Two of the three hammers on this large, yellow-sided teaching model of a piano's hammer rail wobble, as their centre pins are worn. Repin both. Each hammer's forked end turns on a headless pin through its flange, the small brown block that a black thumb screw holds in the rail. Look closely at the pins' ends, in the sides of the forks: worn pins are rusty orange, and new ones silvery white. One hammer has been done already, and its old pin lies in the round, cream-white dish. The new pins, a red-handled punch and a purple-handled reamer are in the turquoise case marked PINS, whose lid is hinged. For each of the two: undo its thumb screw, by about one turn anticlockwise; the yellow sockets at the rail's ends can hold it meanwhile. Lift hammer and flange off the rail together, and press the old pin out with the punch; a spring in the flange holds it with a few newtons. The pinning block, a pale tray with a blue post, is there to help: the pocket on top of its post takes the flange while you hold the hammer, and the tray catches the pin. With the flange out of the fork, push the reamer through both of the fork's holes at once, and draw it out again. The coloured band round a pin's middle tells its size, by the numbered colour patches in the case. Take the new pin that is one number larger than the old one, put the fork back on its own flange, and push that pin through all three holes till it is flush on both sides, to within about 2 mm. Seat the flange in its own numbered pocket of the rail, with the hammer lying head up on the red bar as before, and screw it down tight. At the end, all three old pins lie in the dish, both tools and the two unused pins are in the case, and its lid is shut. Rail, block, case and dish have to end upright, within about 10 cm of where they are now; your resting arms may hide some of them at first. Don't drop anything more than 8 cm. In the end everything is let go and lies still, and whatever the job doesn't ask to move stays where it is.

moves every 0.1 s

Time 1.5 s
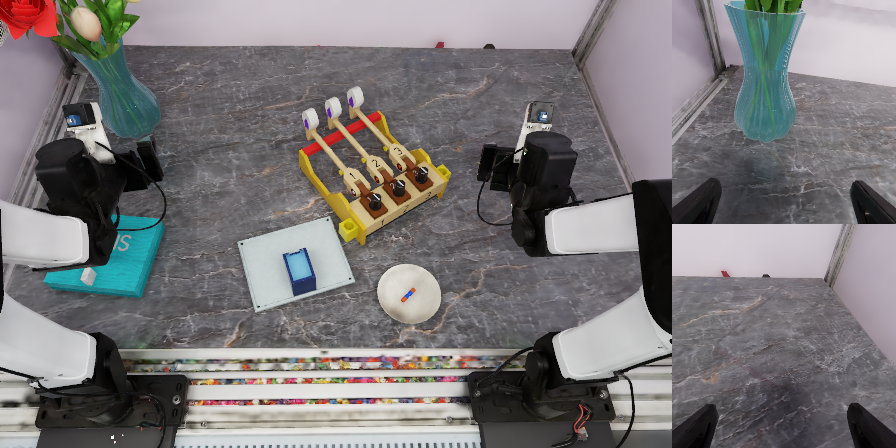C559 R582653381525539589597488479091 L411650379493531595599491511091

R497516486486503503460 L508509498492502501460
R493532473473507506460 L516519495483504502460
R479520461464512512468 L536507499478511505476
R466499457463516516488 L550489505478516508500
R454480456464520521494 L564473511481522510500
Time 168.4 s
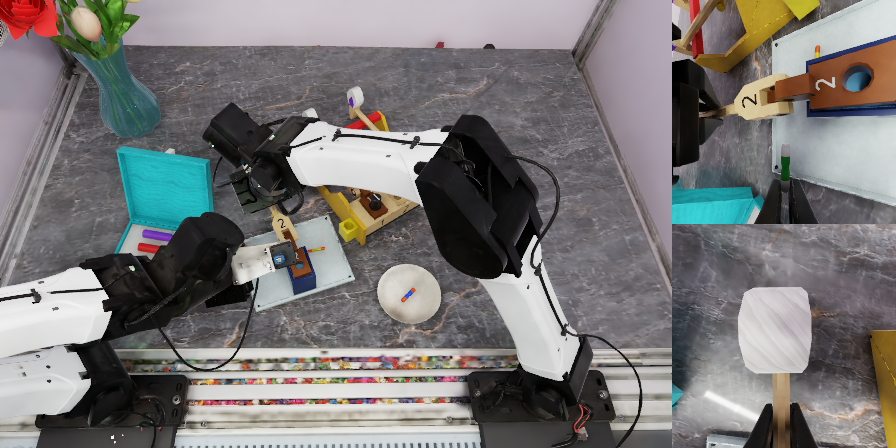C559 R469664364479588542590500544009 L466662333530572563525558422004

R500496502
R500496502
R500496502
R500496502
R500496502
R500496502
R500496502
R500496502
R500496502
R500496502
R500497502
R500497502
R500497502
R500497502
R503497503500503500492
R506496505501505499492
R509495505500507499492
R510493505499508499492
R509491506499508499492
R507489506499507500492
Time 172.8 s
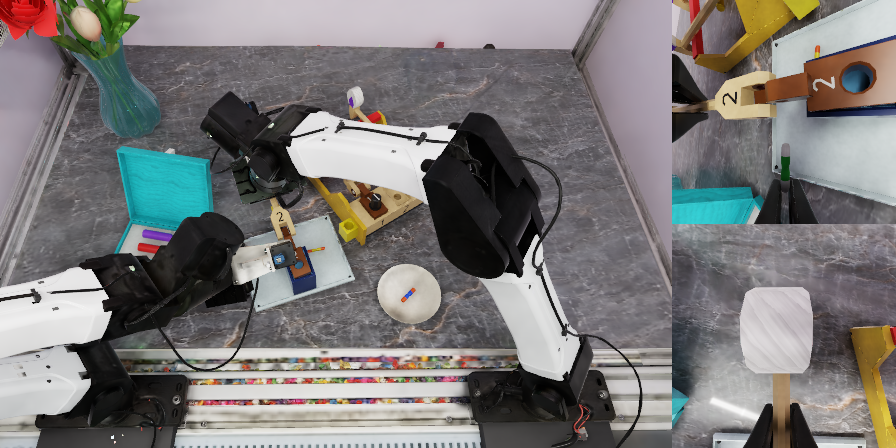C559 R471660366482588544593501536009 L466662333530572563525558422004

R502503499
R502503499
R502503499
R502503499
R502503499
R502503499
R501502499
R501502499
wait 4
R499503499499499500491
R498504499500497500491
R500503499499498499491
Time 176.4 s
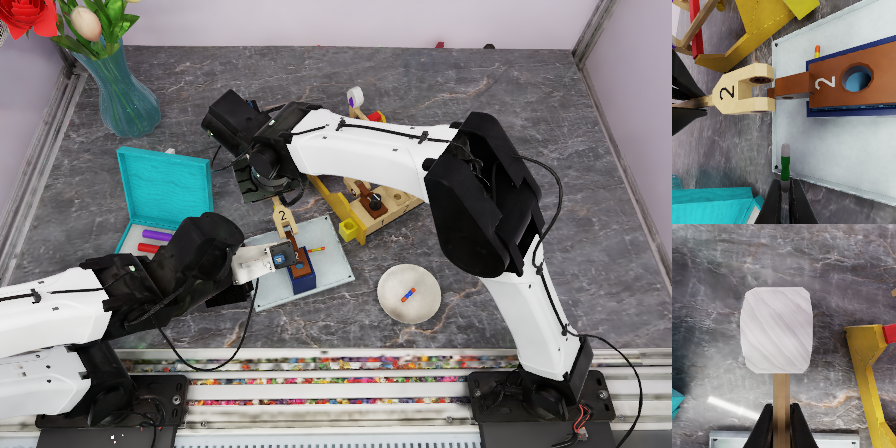C559 R472660366484589544593499536009 L466662333530572563525558422004

R502505496498502500491
R503506495498502499491
R503507494498502499491
R503509493497501499491
R503510492497501499491
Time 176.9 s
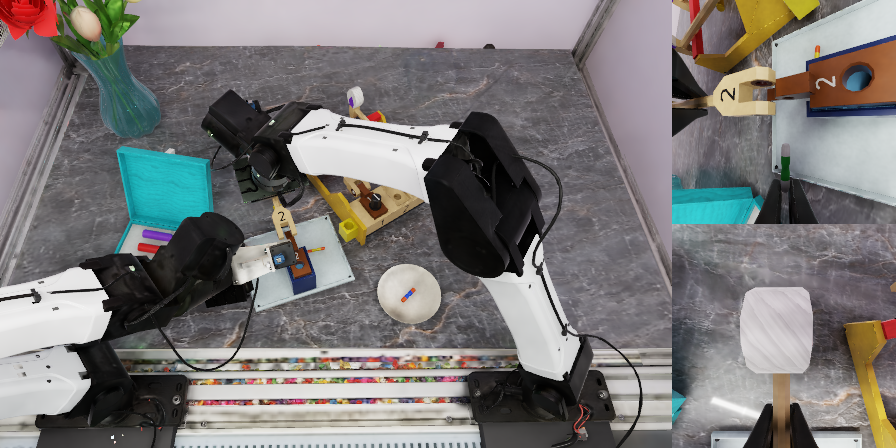C559 R472660366484589543594501533009 L466662333530572563525558422004

R503511491497500498491
R504512490496500498491
R505514490496500497491
R505515489496499497491
R505515488496499497491
R506516488496499497491
R506516488496499497491
R506516488495499497491
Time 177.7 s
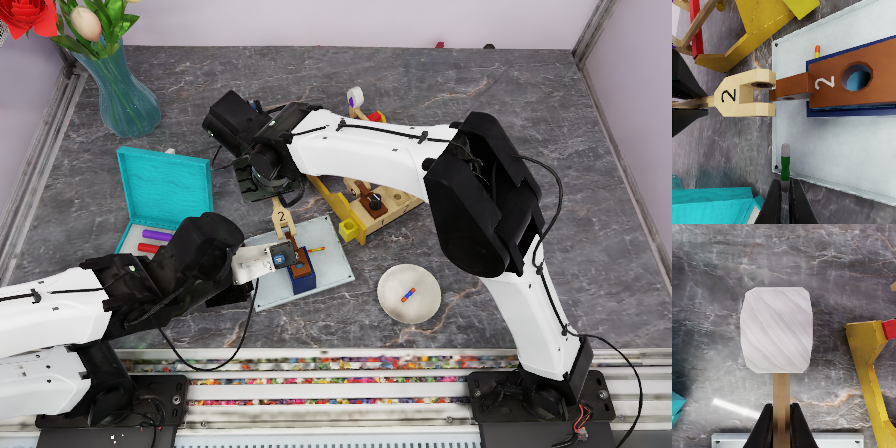C559 R472660366484589543595501532009 L466662333530572563525558422004

R506515487495499497491
R506514487495499496491
R506514487496499496491
R506514487496499496491
R506514488496499496491
R506512488496499496491
R506510488496499496491
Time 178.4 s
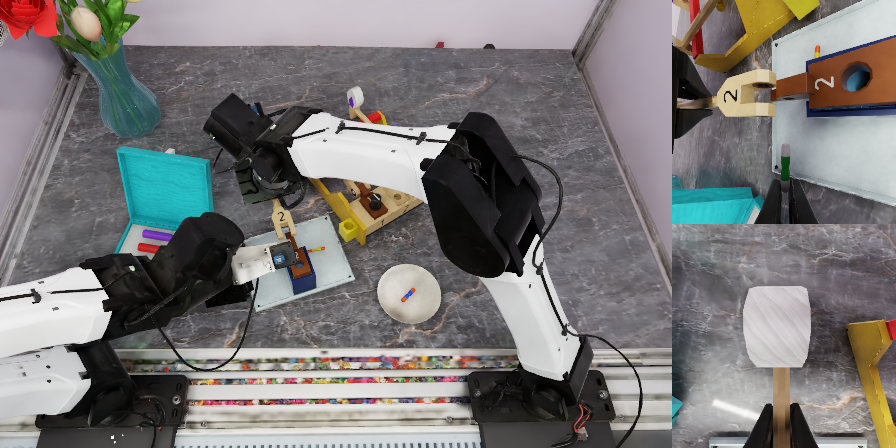C559 R472661366484588544595501532010 L466662333530572563525558422004

R505508489496499496491
R505507489496499496491
R505507489496499496491
R505507489496499496491
R505506489496499496491
R505507489496499496491
R505507489496499496491
R504507489496498496491
R504507489496498496491
R504506489496498496491
R504506489496498496491
R502506490497497497491
R500505491497496497491
R498504492498495498491
R496503493499493498491
R493502494500492499491
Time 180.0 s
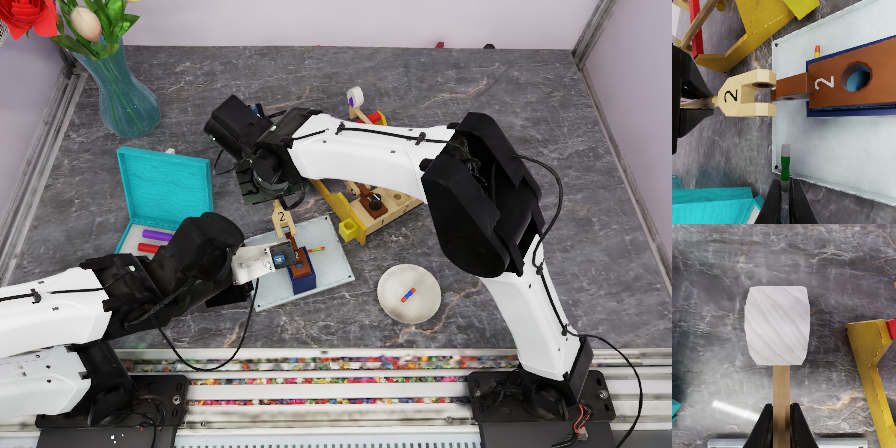C559 R472662366484588544595501532009 L466662333530572563525558422004

R491502496501491499491
R490501497502490500491
R489500499502490500491
R489499500503490501491
R488498501503491501491
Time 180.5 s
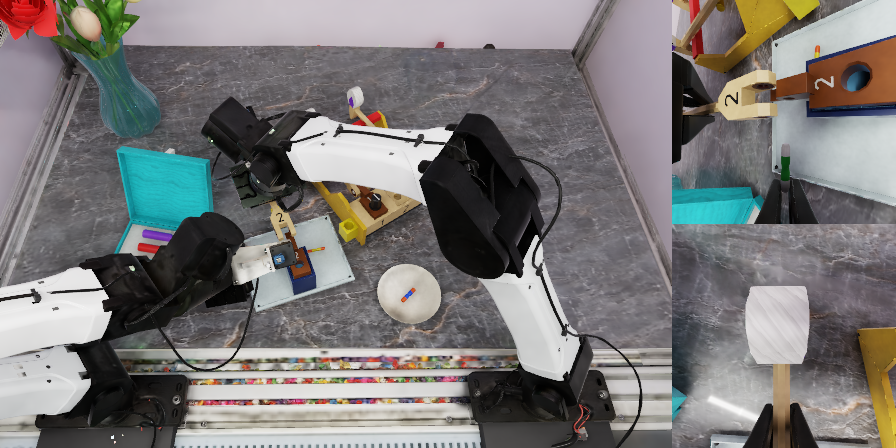C559 R470662365481588544592500540010 L466662333530572563525558422004

R490499501503492501491
R491499501503493501491
R492500501502493501491
R492500501502494501491
R493499502502494501491
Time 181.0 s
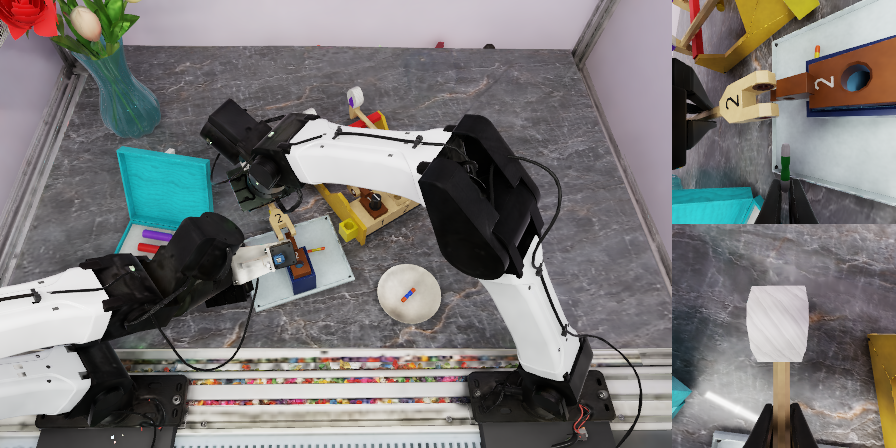C559 R468662364478588543589500545010 L466662333530572563525558422004

R494500502502495500491
R495501501502496500491
R497501500501497500491
R497501500
R497501500
R497501500
R496501500
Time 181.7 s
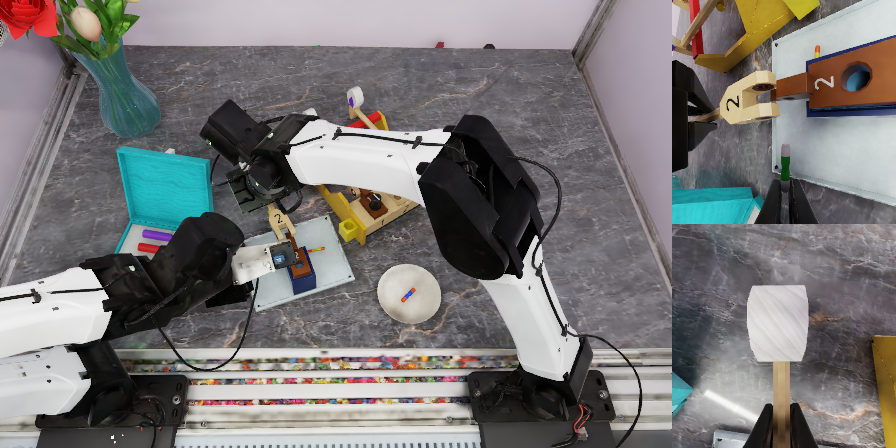C559 R468663364478588542588500547010 L466662333530572563525558422004

R497501501
R499501502
R501501502500499500491
R503501503
R504500504499500499491
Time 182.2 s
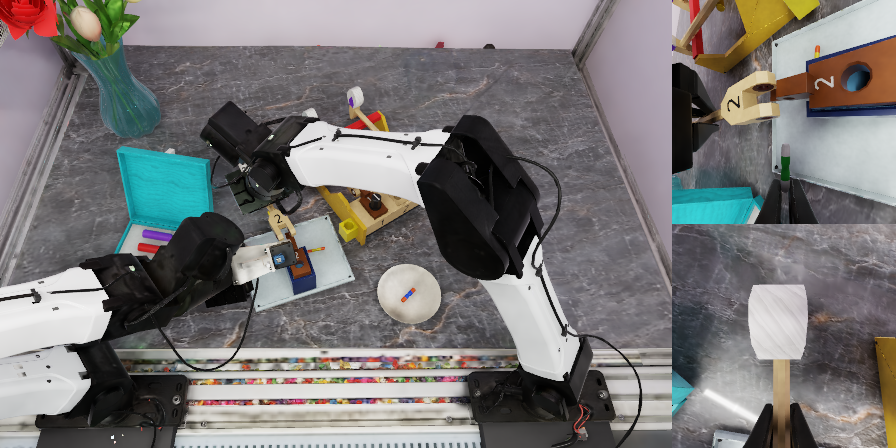C559 R467663364477588542588500548010 L466662333530572563525558422004

R505501504
R505500505
R506501505
R506501506
R507501506
R507501506
R507501506
R507501506
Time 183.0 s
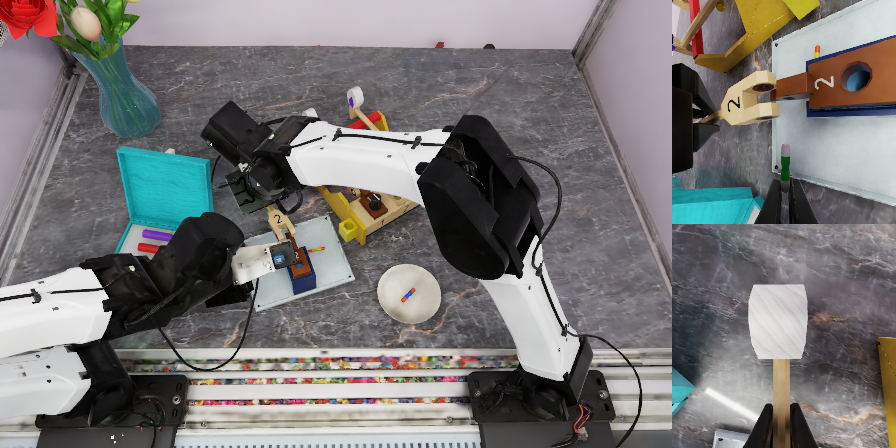C559 R467663364476588541587501549010 L466662333530572563525558422004

R507500506
R507500506
R506500506
R505499504
R502498503
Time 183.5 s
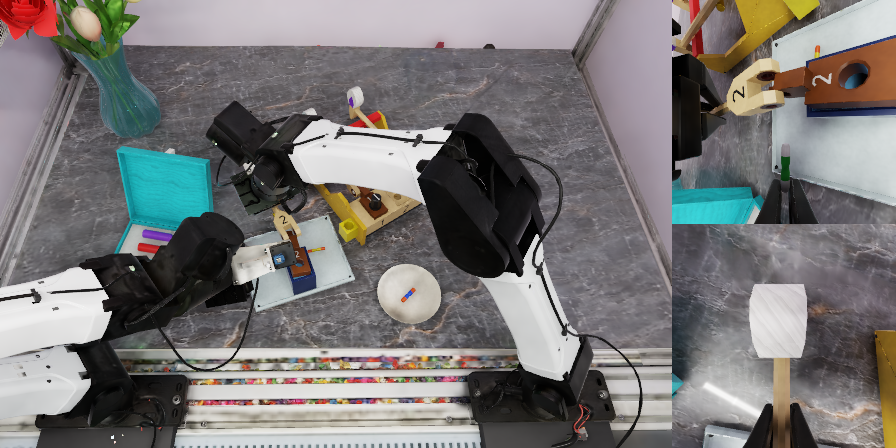C559 R470665363478590539587500549009 L466662333530572563525558422004

R499496505
R497494506
R497494505
R497495504
R497495504
R497495504
R497495504
R497495504
R498495505502502501492
R500495505502503501492
R501496505502506501492
R503497505502508501492
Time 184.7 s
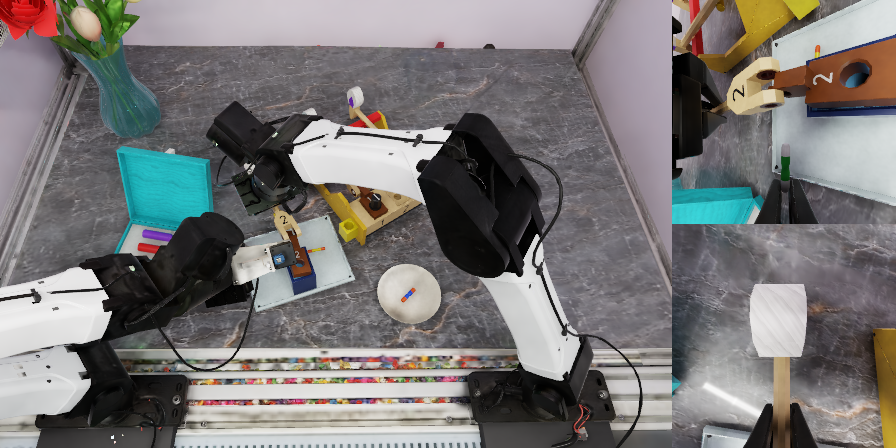C559 R470665364479590539588500547009 L466662333530572563525558422004

R503497505502509502492
R503498505502510502492
R502497504503509503492
R501497503504508503492
R501497503504508504492
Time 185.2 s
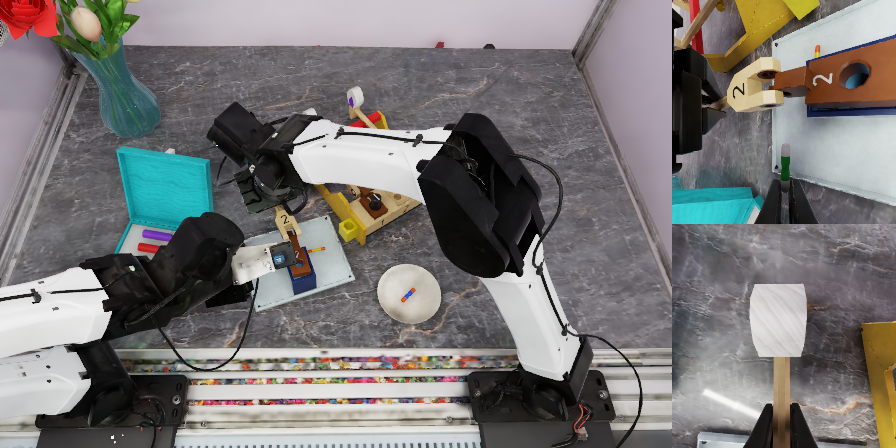C559 R472665364482589541591499542009 L466662333530572563525558422004

R501497502504508504492
R501496501504507504492
R500493501504506504492
R500493499504505504492
R499492499503505504492
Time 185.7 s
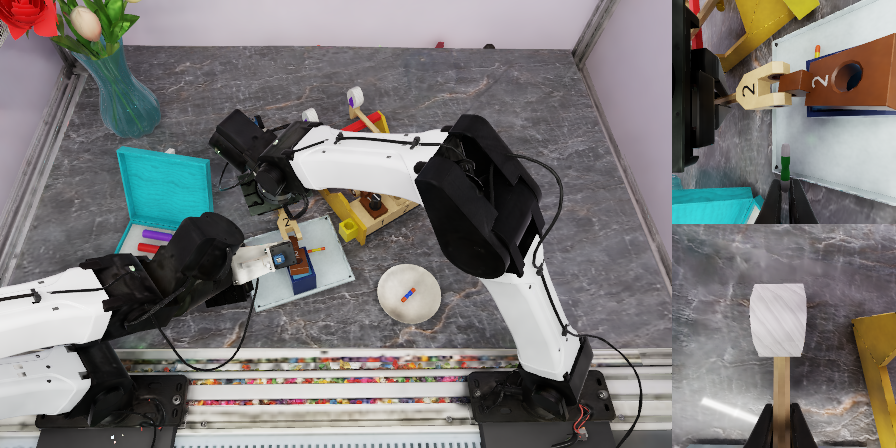C559 R473667365485588545593497536009 L466662333530572563525558422004

R498491498503504505492
R497491497502503504492
R497491497502502504492
R496491497502502504492
R496491497501502504492
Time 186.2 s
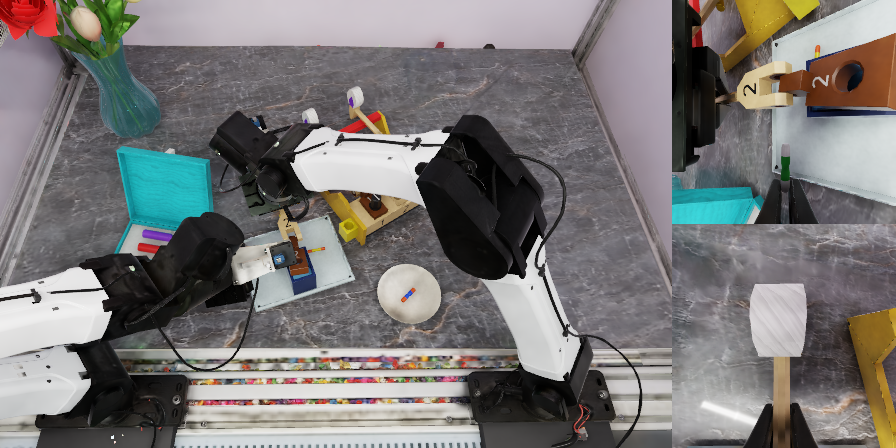C559 R474666365486588546594497535009 L466662333530572563525558422004

R496492498501501504492
R496493500501501504492
R496494501501501504492
R496495502501501503492
R496497502
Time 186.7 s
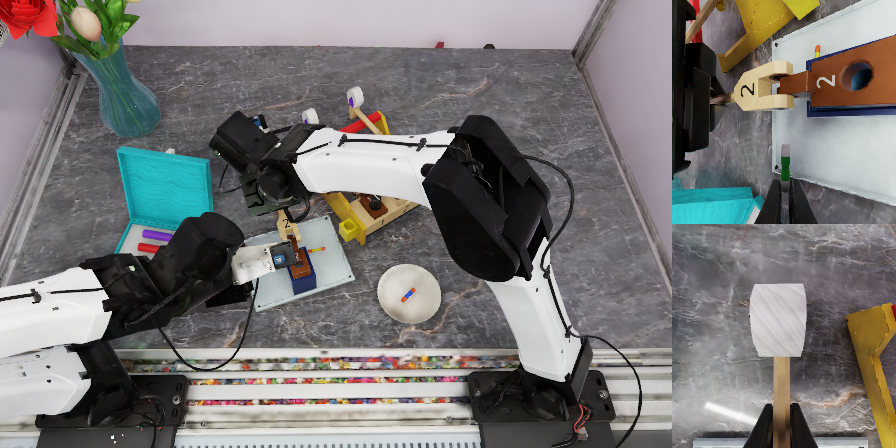C559 R474665364484587546594499534009 L466662333530572563525558422004

R497498502
R497499502
R498499501
R498499501
hold
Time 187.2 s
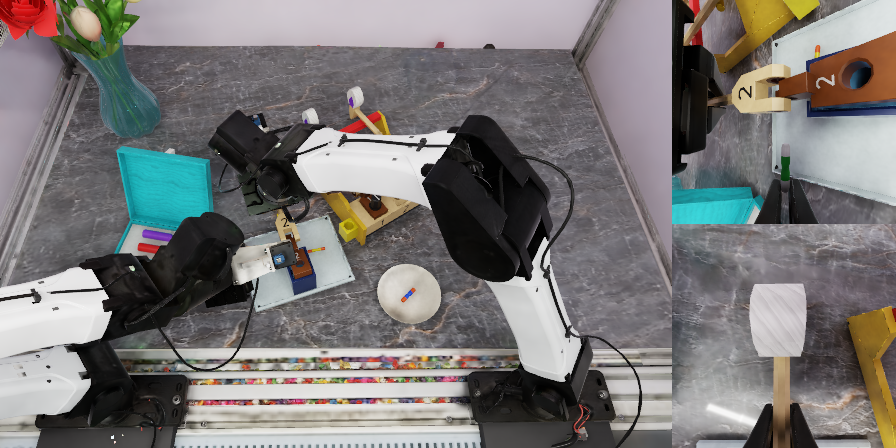C559 R473664364484587547594500533009 L466662333530572563525558422004

hold
R497500500500498501491
R495499499500496501491
R493499498500494501491
R492499497500492501491
R491500496500490501491
R491500495500490500491
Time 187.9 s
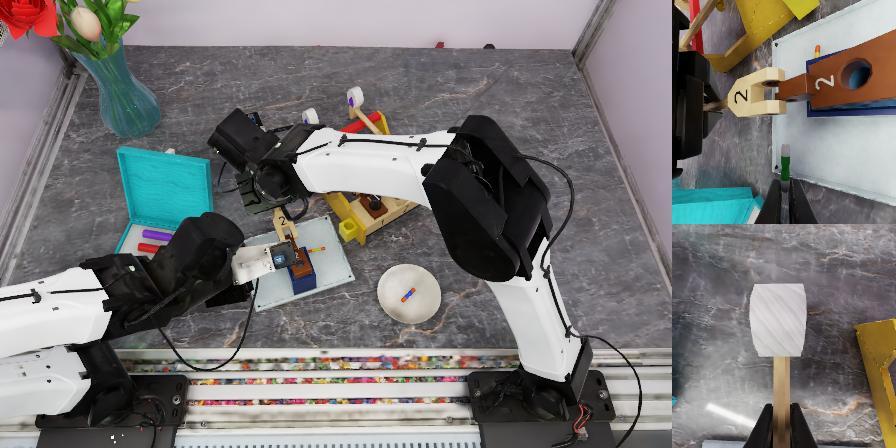C559 R471664365480586547592501538009 L466662333530572563525558422004

R493500494500491500491
R494501494500491500491
R496500496501494500491
R498499497501496500491
R499498498501497500491
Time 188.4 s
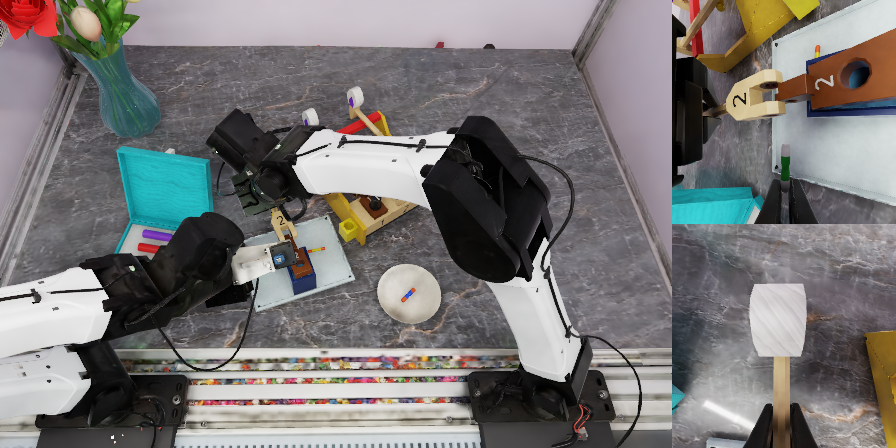C559 R469664364477585547590500543009 L466662333530572563525558422004

R499497498501497500491
R500497498
R501498498
R501499497
R501501497
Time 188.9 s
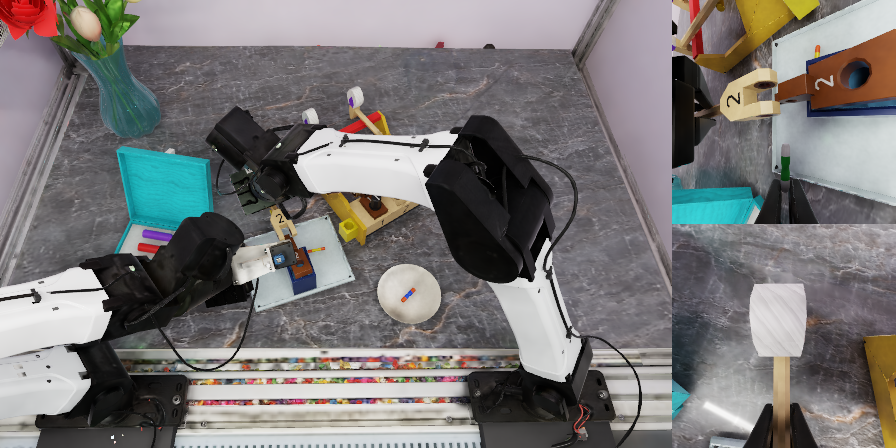C559 R469662365476584548590501544009 L466662333530572563525558422004

R502502497
R502502497
R501502497
hold
hold
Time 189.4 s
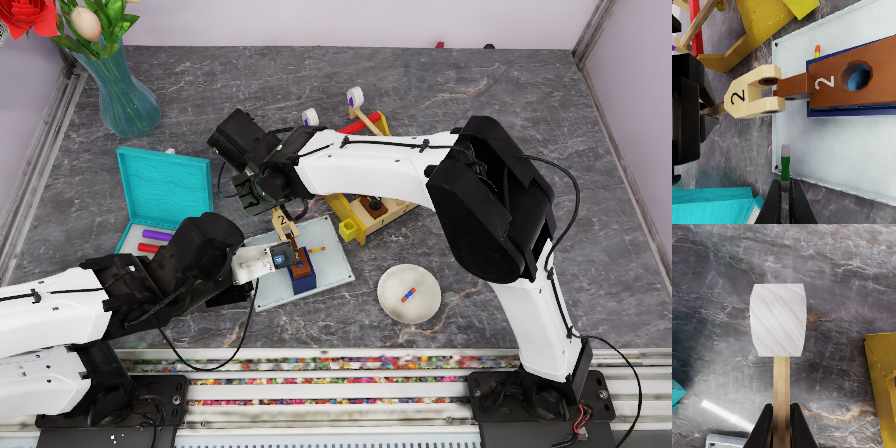C559 R470663364476585548589499545009 L466662333530572563525558422004

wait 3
R498500499500499501491
R496499499501498502491
R495498499501496502491
R493497498502495502491
R493497499502495502491
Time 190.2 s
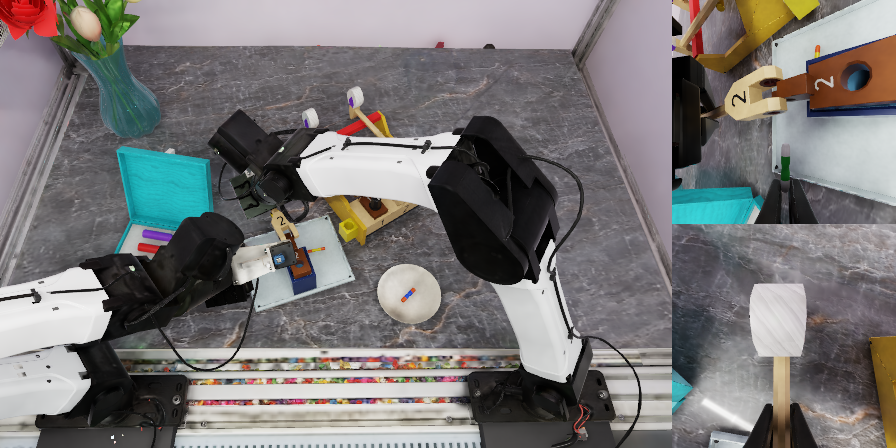C559 R468662363473584547587500549010 L466662333530572563525558422004

R494498498502495501491
R496498500502497501491
R497498501
R498498502502499501491
R498498502
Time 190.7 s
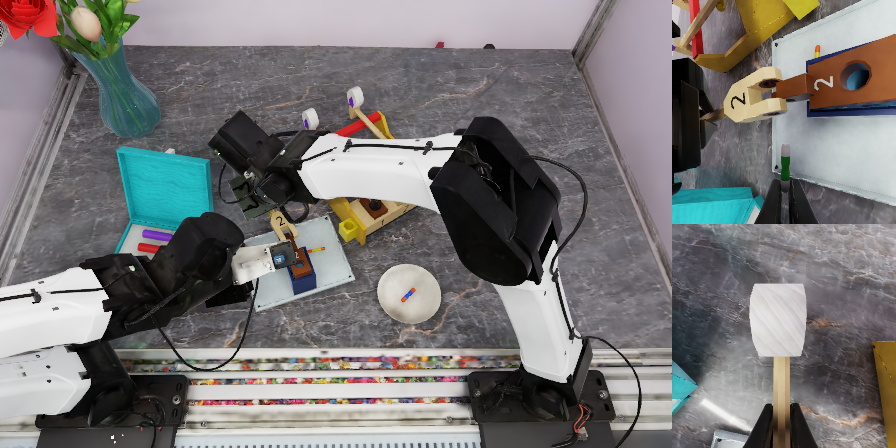C559 R468662363471583548586501551009 L466662333530572563525558422004

R498498502
R499498501
R499499501
R499499501
R501499502502501500491
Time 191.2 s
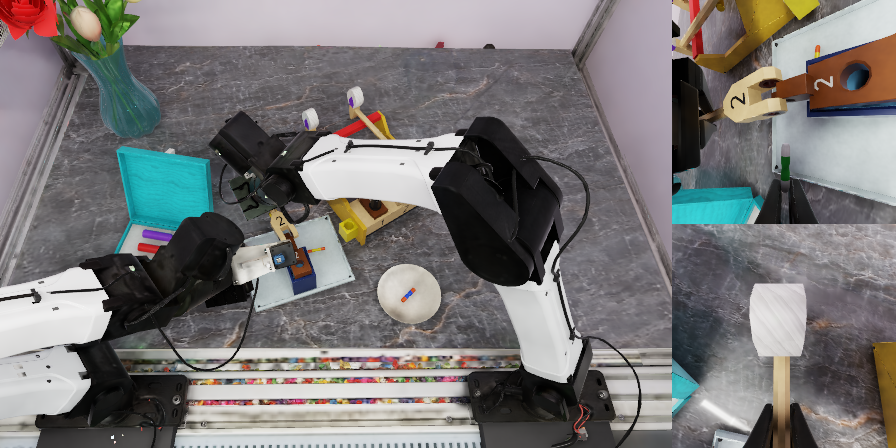C559 R468662363471583548586501551009 L466662333530572563525558422004

R503499503501503500491
R505500504501505500491
R507500505501507499491
R509500506501510499491
R512501507501512499491
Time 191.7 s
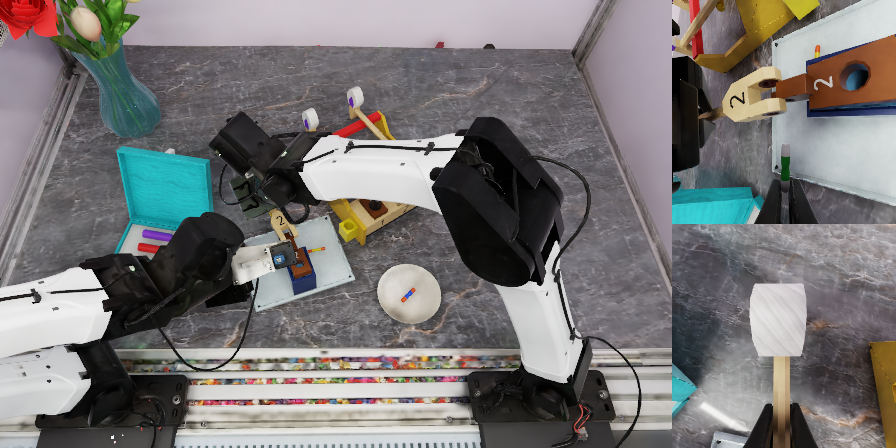C559 R468662364472582550587500549009 L466662333530572563525558422004

R513501508500513499491
R514502507500513499491
R513502506499512499491
R513502506499512499491
R512502506499511499491
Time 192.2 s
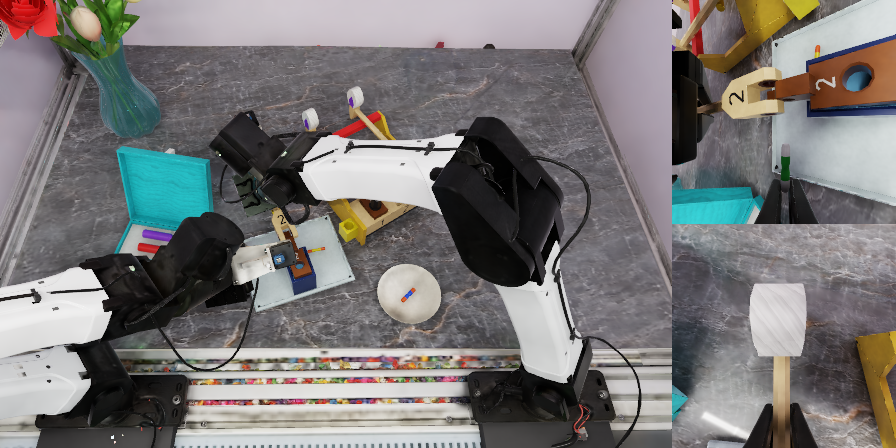C559 R470661365475581553591500542009 L466662333530572563525558422004

R511502506499510499491
R509501505499508499491
R508501505499507499491
R507501505499506499491
R507501505499506499491
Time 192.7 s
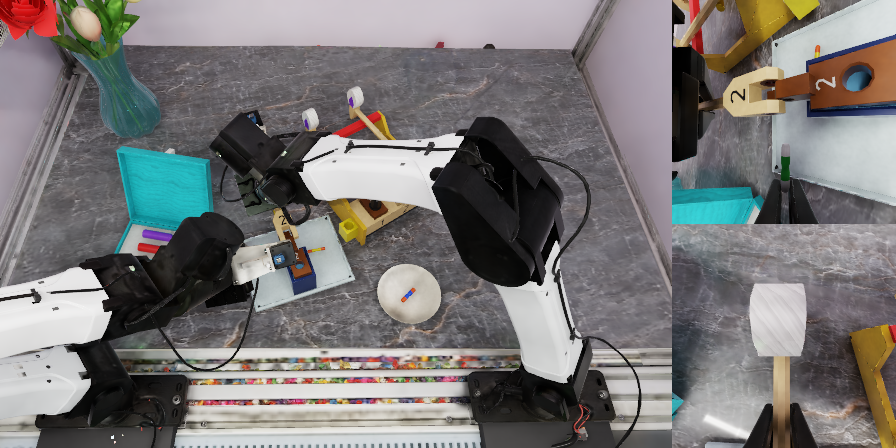C559 R471661365478582553593501537009 L466662333530572563525558422004

R506501505500505499491
R504502503500503500491
R502503502
R501503502
R501503501
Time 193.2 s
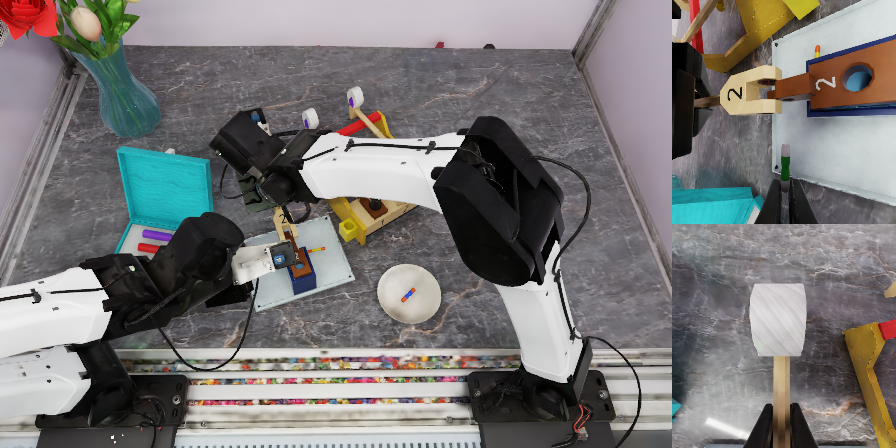C559 R472661366480582554594501534009 L466662333530572563525558422004

R501502501
R500503501
R500503500
R500503500
R500502500
R500502500
R500503500
R500503500
R500503499
R501503499
R501503499
R501503499
R501503499
R501503499
R501503499
R501503499
R501503499
R500502499
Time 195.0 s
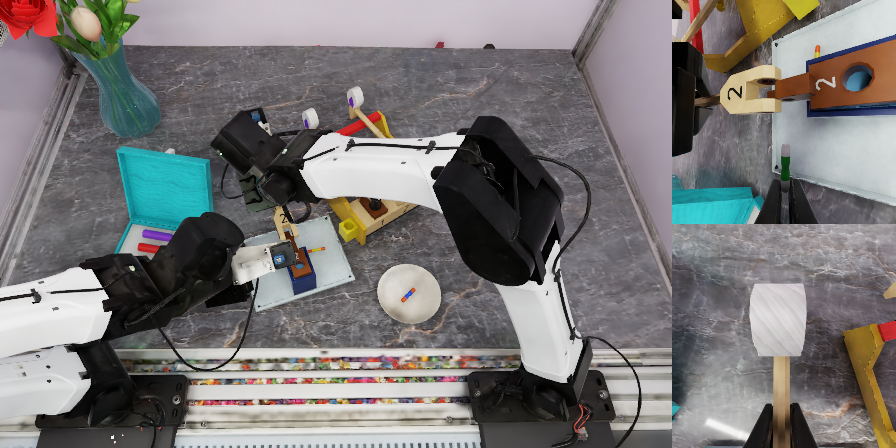C559 R472661366480582554594501534010 L466662333530572563525558422004

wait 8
R500500499
R500501498499500500491
R500502496
R500503495498500499491
R501505494
R502506493497500499491
R502506492497500499491
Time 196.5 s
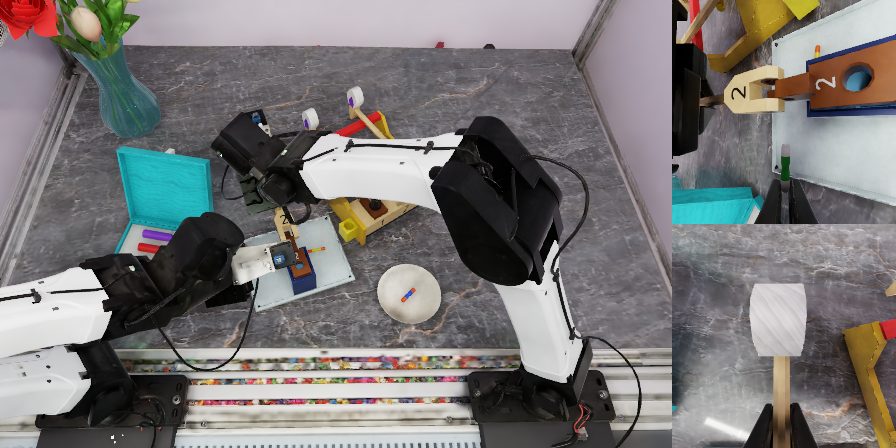C559 R473662366480582554594500534010 L466662333530572563525558422004

R503507491497500498491
R503508490497500498491
R503508490497500498491
R502507491497500499491
R501506491497500499491
R501505492
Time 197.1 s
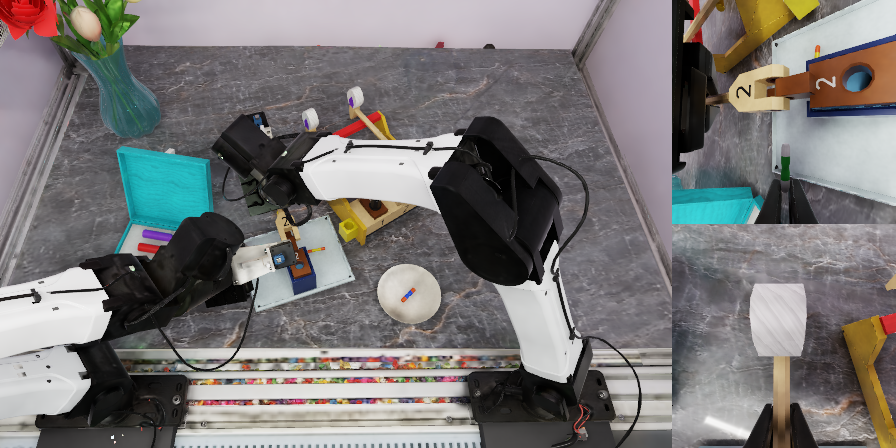C559 R473663365481583553594500533010 L466662333530572563525558422004

R501505492
R500505493
R500503494
R499502497
R500501499
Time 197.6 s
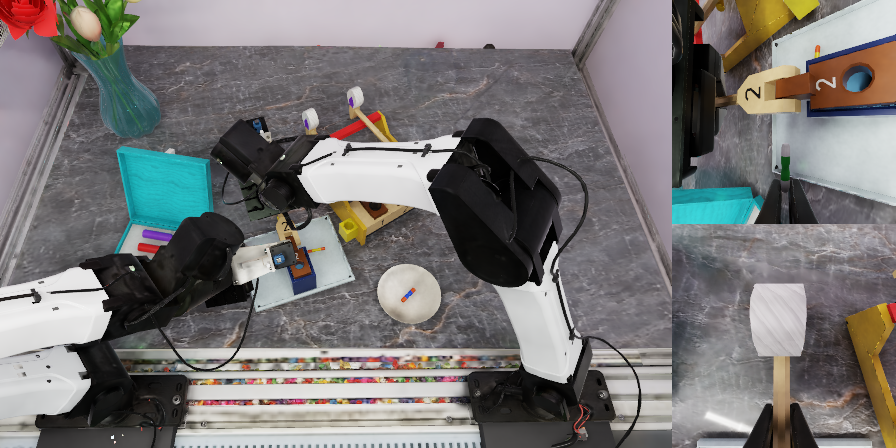C559 R473664363482584551594500534010 L466662333530572563525558422004

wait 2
L503500500499500499497
L507499501499500498497
L511499503498500497497
L514498505498499496497
L515495506499499495497
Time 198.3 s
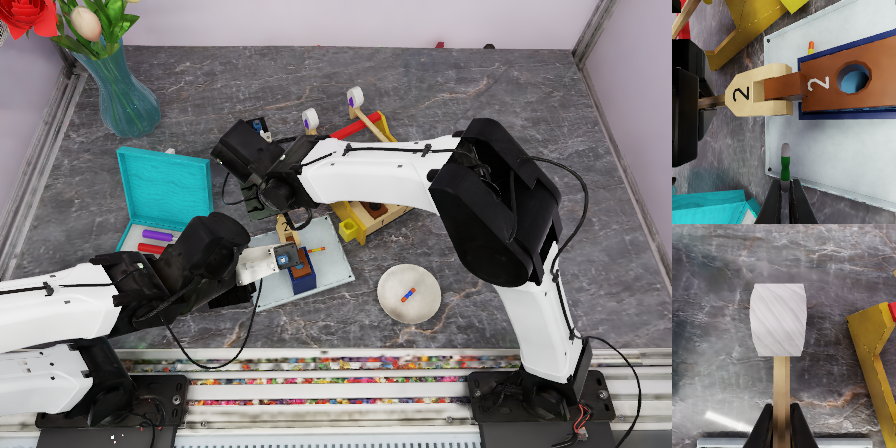C559 R473664363482584551594500534010 L467664333528574561525555420004

L515493505500500495497
L511492504501500496497
L509492504501500496497
L507493504501500497497
L506493504501499497497
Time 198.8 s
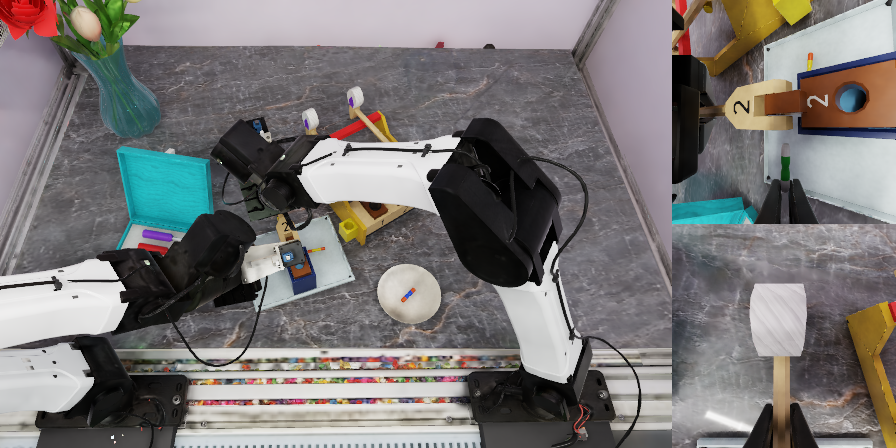C559 R473664363482584551594500534010 L469664333530574560525555420004

L506494504
L506494503
L505495503
L503496502
L501498501
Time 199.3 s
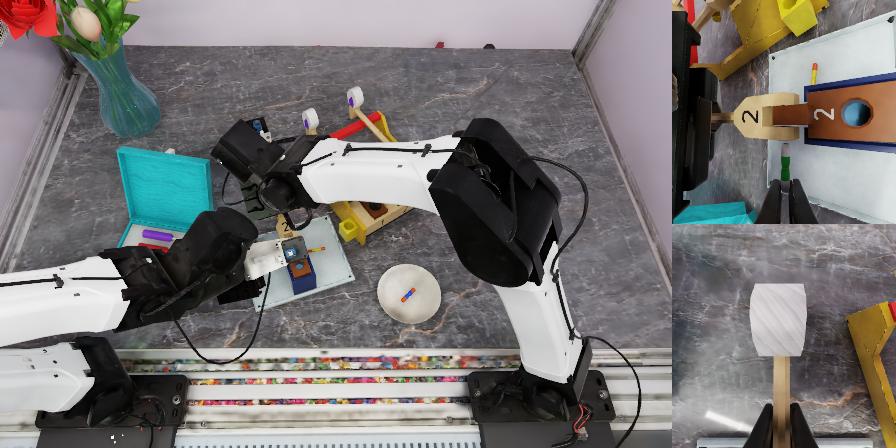C559 R473664363482584551594500534010 L471662334531573561527555421004

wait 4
L500500500
hold
L500500501501500501497
hold
hold
L501499502502499501497
L501499502503499501497
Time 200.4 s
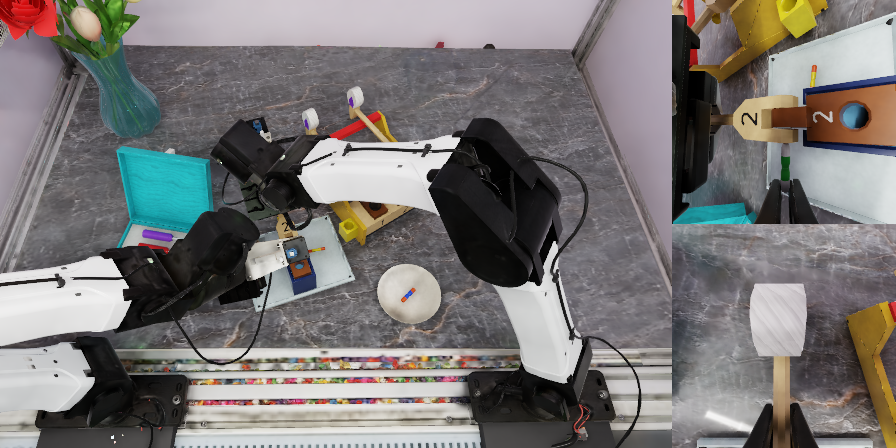C559 R473664363482584551594500534010 L471662334531573561527555421004

L501499502503499502497
L500499503503499501497
L500499503503498501497
L500498503503499500497
L501498502503499500497
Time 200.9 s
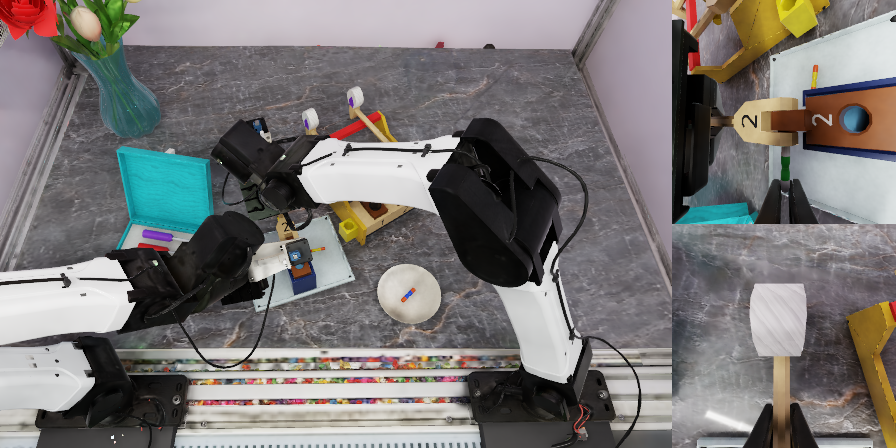C559 R473664363482584551594500534010 L471662334529572563526557422004

L501498502
L502499502503499500497
L503499502
L504499502503500500497
L504499501
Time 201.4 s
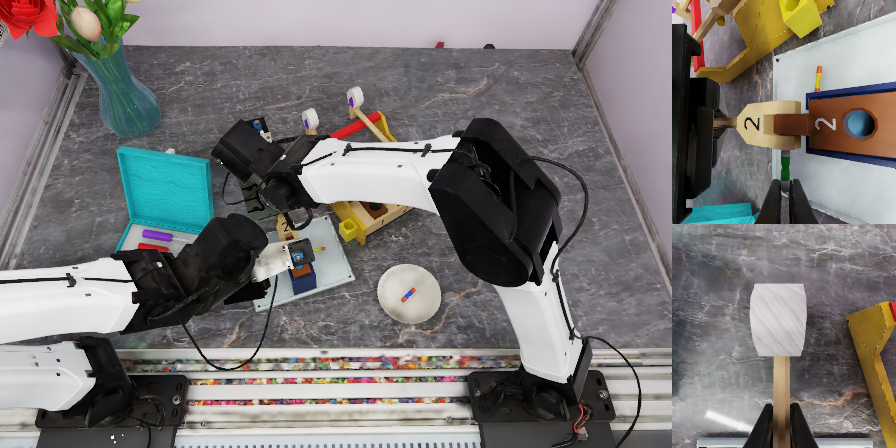C559 R473664363482584551594500534010 L472662335528571565526560424004

L504499500
L504500500502500500497
L504500500
L503500500
L502500499
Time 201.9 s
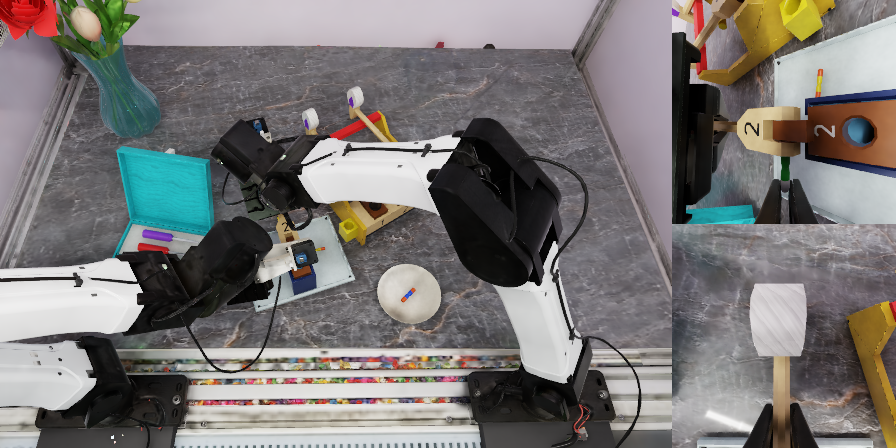C559 R473664363482584551594500534010 L472662335527570566525562425004

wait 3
L502499500
L502499500
L502499501501501499497
L503499501502500500497
L504499501
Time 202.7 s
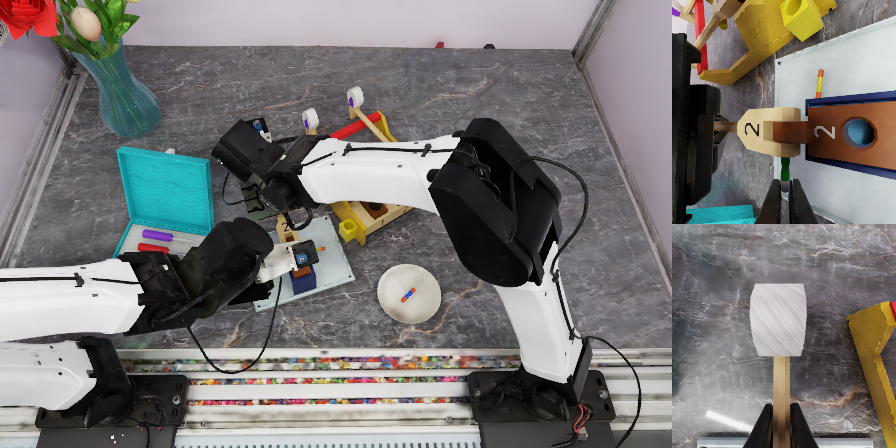C559 R473664363482584551594500534010 L473662335527569567525562426004

L504498501503500500497
L504498501
L504498502502500500497
L506497502503501499497
L507497502503501499497
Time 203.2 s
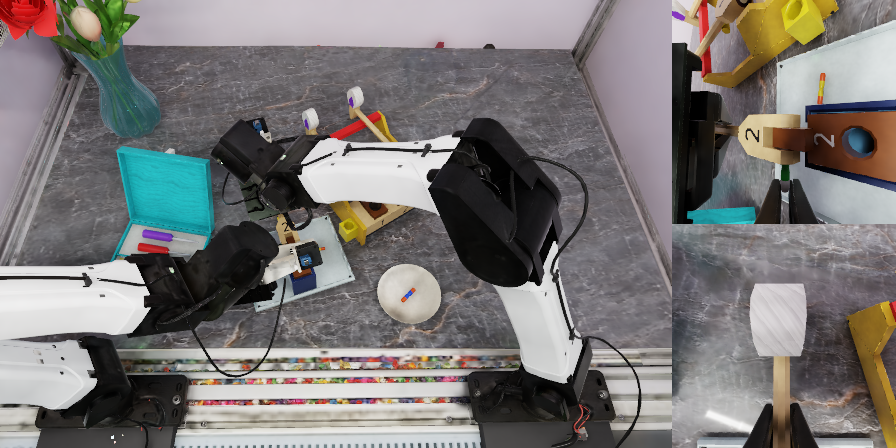C559 R473664363482584551594500534010 L474662336526568569525564428004

L507496503504501499497
L508495503504501499497
L509495503504501499497
L510495503505502498497
L510494503505502498497
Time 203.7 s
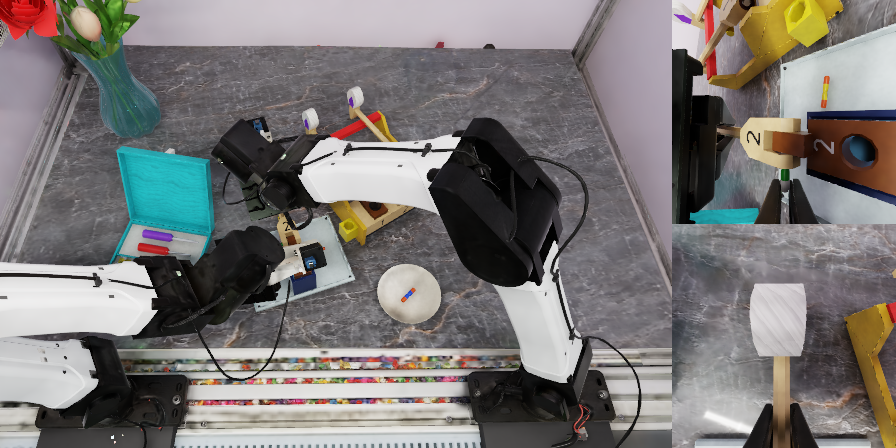C559 R474664363482584551594500534010 L475662336524565572524568431004

L511494503505502498497
L511494503505502498497
L512494503505502498497
L511494503505502498497
R499500499 L511494502504502498497
